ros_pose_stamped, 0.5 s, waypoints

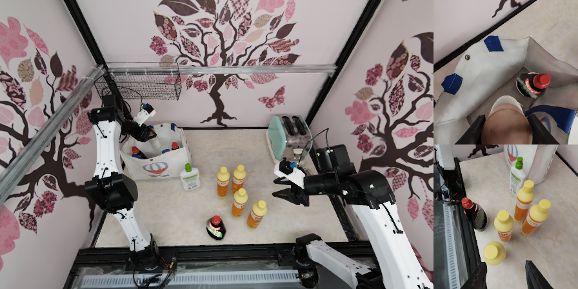R 149 -158 323, 25 72 -65, 94 -34 -1, 44. L 448 333 286, 49 -39 -78, -64 -77 -2, 44. Camera -107 49 856, 64 -2 -76, -3 -100 0
right_pose: {position: {x: 0.1494, y: -0.1581, z: 0.3231}, orientation: {x: -0.743, y: -0.522, z: -0.340, w: 0.244}}
right_gripper: {position: 0.0444}
left_pose: {position: {x: 0.4480, y: 0.3334, z: 0.2863}, orientation: {x: 0.887, y: -0.322, z: 0.313, w: 0.103}}
left_gripper: {position: 0.0438}

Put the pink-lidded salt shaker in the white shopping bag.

right_pose: {position: {x: 0.1492, y: -0.1580, z: 0.3230}, orientation: {x: -0.743, y: -0.522, z: -0.340, w: 0.244}}
right_gripper: {position: 0.0448}
left_pose: {position: {x: 0.4837, y: 0.3131, z: 0.2202}, orientation: {x: 0.884, y: -0.353, z: 0.282, w: 0.117}}
left_gripper: {position: 0.0000}
